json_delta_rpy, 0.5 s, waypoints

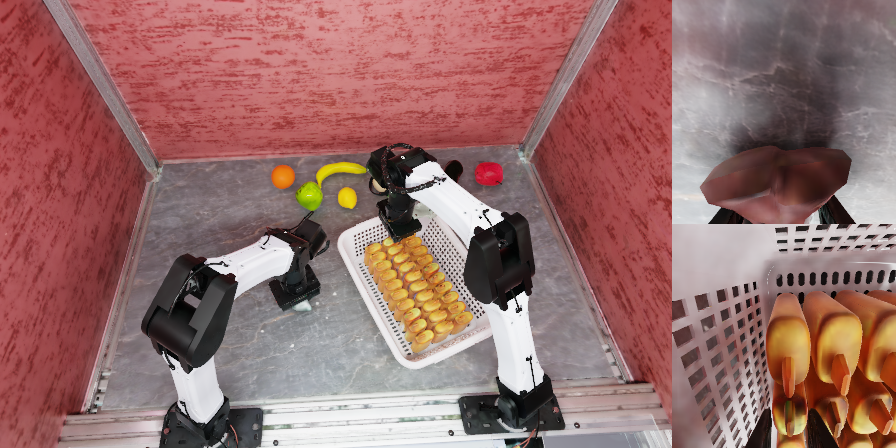R 389 -109 94, 1 -1 -100, -93 -36 0, 19. L 267 132 15, -1 0 -100, 43 -90 -1, 41. Camera -107 44 890, 56 -1 -83, -5 -100 -2

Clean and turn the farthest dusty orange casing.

{"right": {"position": {"x": 0.2, "y": 0.1, "z": -0.1}, "rotation": {"roll": 0.1, "pitch": 0.0, "yaw": 0.0}}, "left": {"position": {"x": 4.3, "y": -12.4, "z": 79.3}, "rotation": {"roll": -6.3, "pitch": -13.3, "yaw": -0.8}, "grip": 0.34}}
